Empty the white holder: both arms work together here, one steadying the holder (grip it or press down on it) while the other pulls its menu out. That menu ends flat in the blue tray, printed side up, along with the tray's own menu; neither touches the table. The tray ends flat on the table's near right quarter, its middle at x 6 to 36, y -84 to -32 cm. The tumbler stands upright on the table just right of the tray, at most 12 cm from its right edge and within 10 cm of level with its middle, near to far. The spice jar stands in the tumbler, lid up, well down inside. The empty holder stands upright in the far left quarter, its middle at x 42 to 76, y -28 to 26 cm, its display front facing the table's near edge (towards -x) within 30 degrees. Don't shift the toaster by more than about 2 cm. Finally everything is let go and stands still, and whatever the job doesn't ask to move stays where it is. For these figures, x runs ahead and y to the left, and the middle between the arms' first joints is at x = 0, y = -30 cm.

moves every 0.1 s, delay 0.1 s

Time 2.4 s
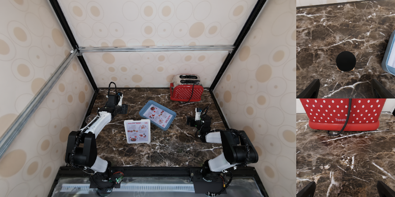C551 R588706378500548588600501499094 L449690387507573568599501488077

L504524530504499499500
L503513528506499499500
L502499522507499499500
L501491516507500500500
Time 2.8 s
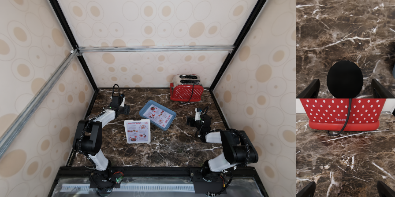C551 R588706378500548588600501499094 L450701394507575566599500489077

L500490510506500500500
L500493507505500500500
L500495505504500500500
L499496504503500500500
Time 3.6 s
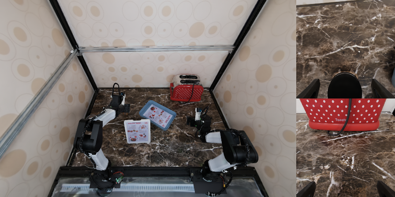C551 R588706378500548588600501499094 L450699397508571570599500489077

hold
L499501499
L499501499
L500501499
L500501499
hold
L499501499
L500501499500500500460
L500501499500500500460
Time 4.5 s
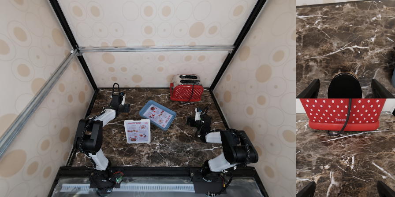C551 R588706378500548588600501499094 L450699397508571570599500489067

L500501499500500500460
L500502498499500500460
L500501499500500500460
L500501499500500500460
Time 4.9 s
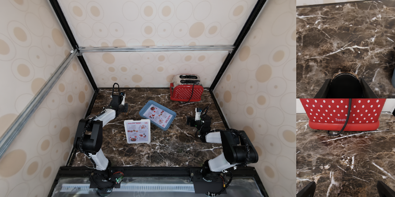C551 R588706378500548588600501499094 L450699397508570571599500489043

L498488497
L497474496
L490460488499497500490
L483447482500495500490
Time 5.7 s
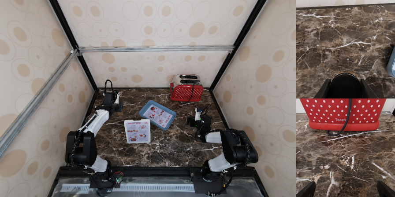C551 R588706378500548588600501499094 L441682387502571570600500496043

L448462445499482500490
L448469442498482500490
L446477443497480500490
L445482445498479500490
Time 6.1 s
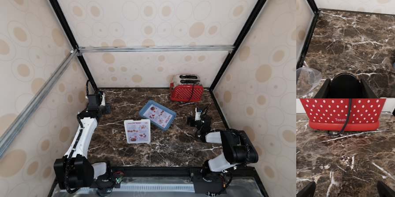C551 R588706378500548588600501499094 L423668371489569571599500515043

L446494455498480500490
L449503464499481500490
L460508476499485500490
L470506485500489501490
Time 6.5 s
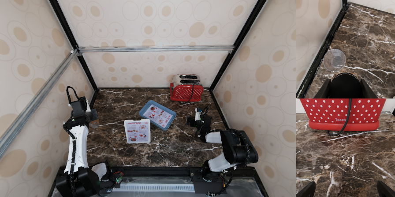C551 R588706378500548588600501499094 L404668356472572564592500539043

L484497494502494502490
L491492499504498502490
L495489502504499502490
L496489503504500503490
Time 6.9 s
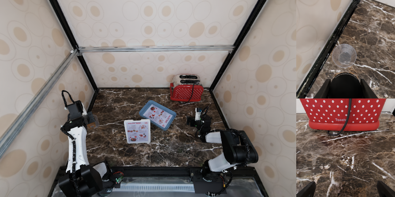C551 R588706378500548588600501499094 L399671353469574560589500546043

L497488504505500503490
L497488503504500503490
L497489503504500502490
L498490503504500502490
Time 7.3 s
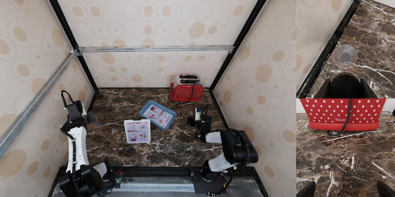C551 R588706378500548588600501499094 L399671353468573561589500546043

L498491502503500502490
L499493502
L499495501
L499497501
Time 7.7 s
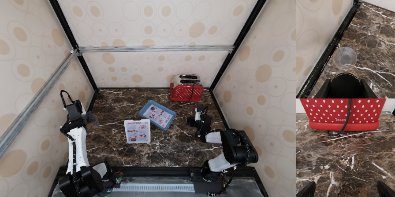C551 R588706378500548588600501499094 L399669353467571562589501546043

L499497501
L499497501
L499498501
hold
hold
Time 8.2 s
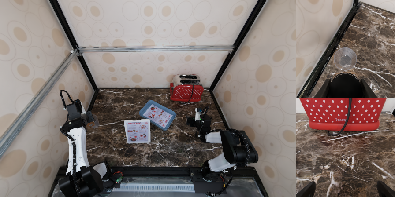C551 R588706378500548588600501499094 L399668354467571563589501546043

hold
L493500514
L486500527
L480504537
L479510540
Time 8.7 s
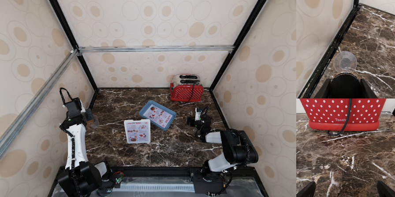C551 R588706378500548588600501499094 L395668360467571562589501546043

L484522530
L490531521
L495540511
L499551504
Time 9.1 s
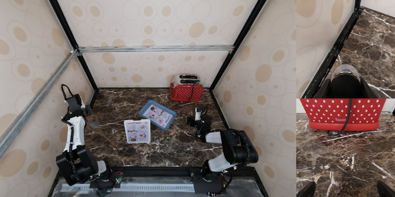C551 R588706378500548588600501499094 L391673368467570563589501546043

L500550501
L500542501
L499531503
L499527503
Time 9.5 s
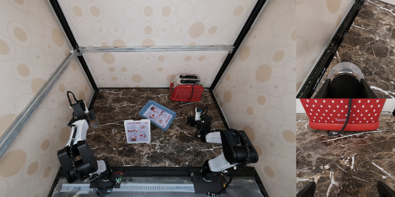C551 R588706378500548588600501499094 L391687368467571562589501546043

L500528501
L501530499
L502525498
L502518498
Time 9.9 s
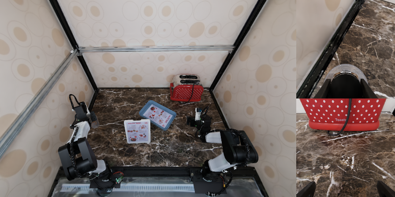C551 R588706378500548588600501499094 L391692369466570563589501546043

L502512498
L502512497
L502513496
L503512496497500498490
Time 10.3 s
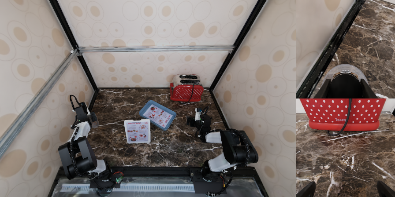C551 R588706378500548588600501499094 L390693369466569564589501546043

L502509496
L502505498
L501503498
L501502498
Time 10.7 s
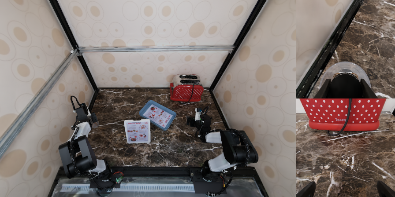C551 R588706378500548588600501499094 L391696369467570563589501546043

L501502499
L501502499
L501502499
L501501499
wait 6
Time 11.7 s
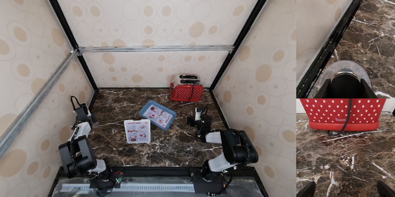C551 R588706378500548588600501499094 L391696368467571562589501546043

hold
hold
R492498498495501504460 L500499500501500500520
R483496496491501507460 L500499501501500500520
R469490493483503514472 L501485497501500500519
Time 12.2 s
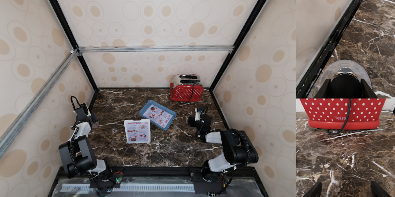C551 R587707377499550586600502499065 L391696368467571562589501546052

R458486491477505519492 L503471493
R451489484467509523500 L508462489501502499500
R449498476458512524500 L513458488502505499500
R450506468450517522500 L526476482503513495500
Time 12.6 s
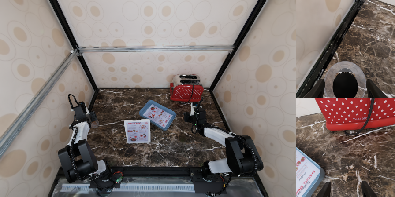C551 R572698379489562577598521498047 L392688367467568565589500545062

R451510463444520520500 L537494478503520492500
R457516460441524514500 L551509475506530489500
R463515457441526509500 L562519473509538486500
R476514458449523504500 L570520474512544485500
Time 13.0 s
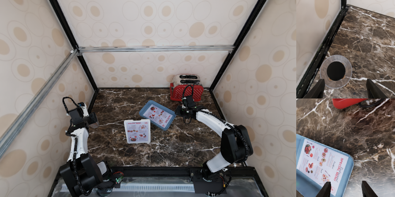C551 R554695378482587547590534471047 L400683361483564575595491529062

R486511460458519501500 L573513477516547485500
R497508464471513499500 L576507479519549485500
R501505471481508498500 L576504477521550484500
R501503478488504498500 L577503474522550484500
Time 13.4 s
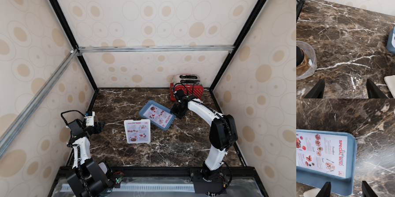C551 R549698373483597518582523447047 L418689354524554581596475488062

R500501485492502499500 L577504471522550483500
R499500490495501499500 L572504470520546483500
R498500493496501499500 L566501469519541483500
R499500494497501499500 L554497473517531486500
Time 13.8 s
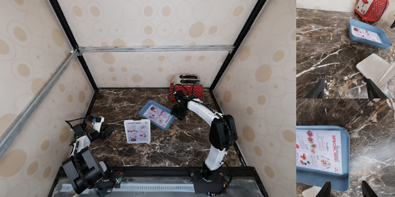C551 R549698370485598513580520444047 L438694348565535567576468443062

R500501496 L540492478515522488500
R501502498 L524488486511513492500
L515489490506507493500
L509489494503504494500
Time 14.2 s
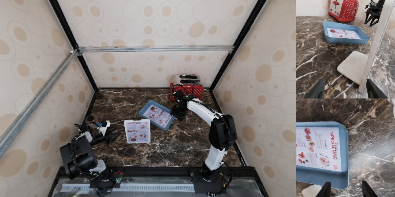C551 R549698368485598510580518443047 L448695343581523554559472424062

L508490495501502494500
L507491495499502494500
L507492495498502493500
L506494496498501494500
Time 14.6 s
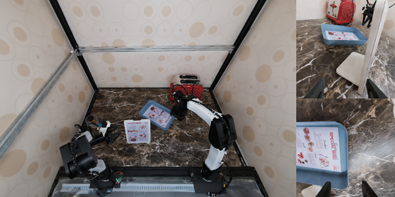C551 R549698368485598510580518443047 L449693342582521553557475422062

L504496497498501495500
L503499498498500497500
L501500498498500498500
hold
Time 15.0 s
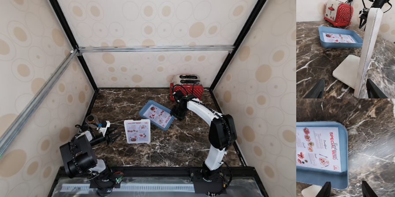C551 R549698368485598510580518443047 L450692342584517552555472421062

hold
hold
hold
hold
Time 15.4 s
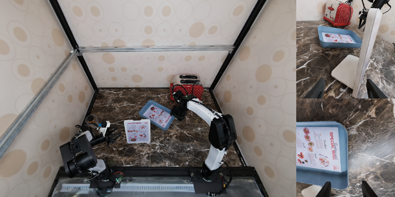C551 R549698368485598510580518443047 L451692341584517552554470422062

R499513500500499500500 L511503499500507501500
R497525500500498500500 L523505498500514501500
R495541501 L533507497500521501500
R493552501 L536508496500523502500
R492547504 L532507496501520502500
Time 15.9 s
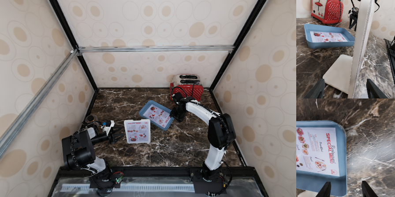C551 R548708368486599508581516443047 L460694341592517534538469413062

R492537506 L528506495501517502500
R494519507503499502500 L516505496501510502500
R496509505502499502500 L507504498500505502500
R498505502 L501503498
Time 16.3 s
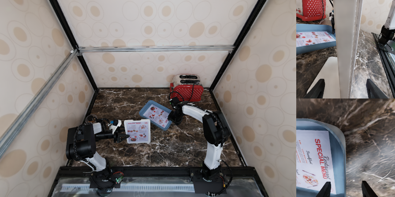C551 R546716369485598509581517444047 L468695340596517521525471408062

R500505499 L500502499
R501505498 L499502499
R501505498 L499502499
R501505498 L500503499
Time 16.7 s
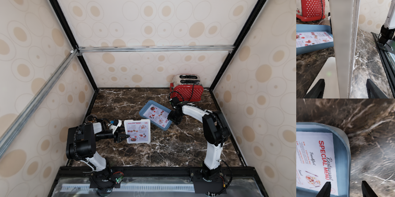C551 R546716370485598510581518444047 L468694340596517521525471408062

R502504497 L500503499
R502503498 L500503499
R501501499 L500502499
hold
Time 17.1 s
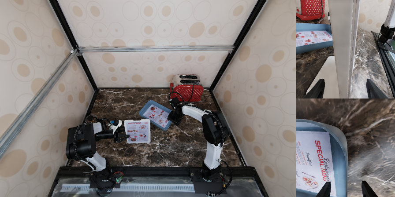C551 R546717369485598509581518444047 L467695339596518520525471408062

hold
hold
hold
R500500500501500500460 L500500500500500500460
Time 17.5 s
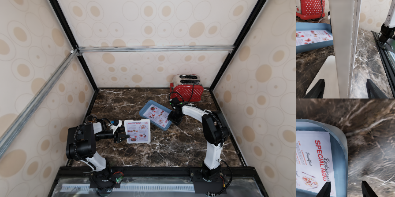C551 R546717369485598509581518444047 L467695339596519520525470408062

R500500500500500500460 L500500500501500500460
R501500500500500500475 L500500500501500500460
L500500500501500500477
L499501500500500501486
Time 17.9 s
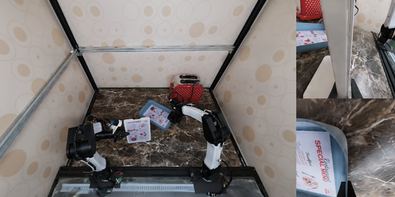C551 R546717369485598509581518445003 L468695339596518520524471408014

L500500499500500500488
L500500499500500500488
L500500499500500500488
L499488499503499502490
L499476499507498505490
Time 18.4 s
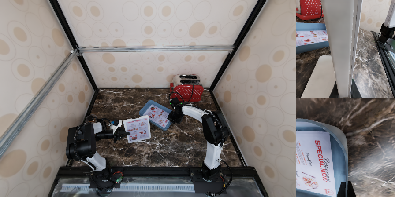C551 R546717369485598509581518445003 L468695339596519520524471408014

L494458494513496509490
L490444491517494510490
L487442497522492511490
L487444504526492512490
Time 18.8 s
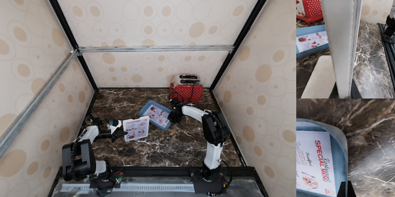C551 R546717369484598509581518445003 L465686337592530527531489406014

L488450521535491518490
L488453535542489523490
L489457554549488527490
L490459567553489529490
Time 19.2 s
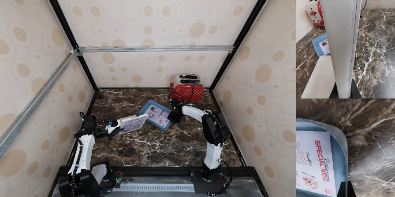C551 R546717369484598509581518445003 L461675340580540546539524411014

R501488498501499500499 L491464579553488529490
R502476495501497500499 L489463588556487530490
R508474480501490500499 L490459596558487530490
R514473467501484500499 L491453600561488530490
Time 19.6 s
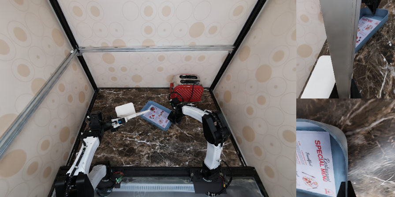C551 R546716368485599508583517446003 L461677357564543564532561428014

R522478447502474501499 L492445599563489529490
R526484435502466502499 L493438596564490528490
R527489433502463503499 L495431582560492524490
R523491437502463504499 L497422570557494520490
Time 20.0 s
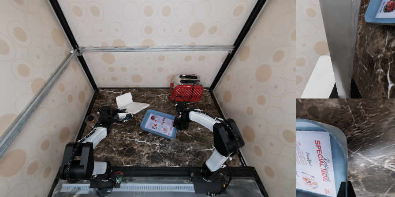C551 R555712350486599503594514468003 L459686380548539578516584449014

R514500456502470504499 L498413550550496513490
R507507471502478505499 L499410533543498507490
R500514487501487505499 L501415522537500503490
R496517497502494505499 L503424517532501502490
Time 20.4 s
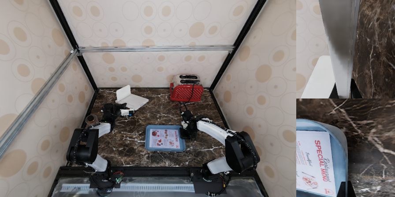C551 R561713335486599498599514496003 L458684391542528586505594467014

R494509503503497504499 L503430514529501501490
R495505502502499503499 L503433514527501501490
R497503502 L503437512526500500490
R498502500 L502445508523500500490
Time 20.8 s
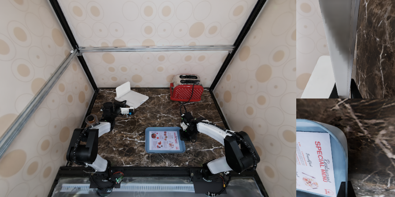C551 R560716335483599499599517500003 L458678393542522588503597475014

R499502500 L501457504518500499490
R499502500 L500467502514500499490
L499472501512500499490
L499477501510500499490
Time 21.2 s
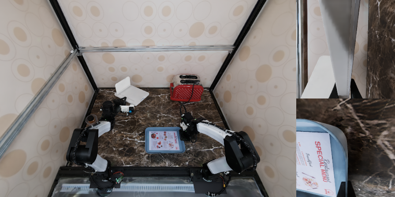C551 R560716335482598499598518501003 L459671395542512590503599485014

L499483501507500499490
L499489500505500500490
L500495500
hold
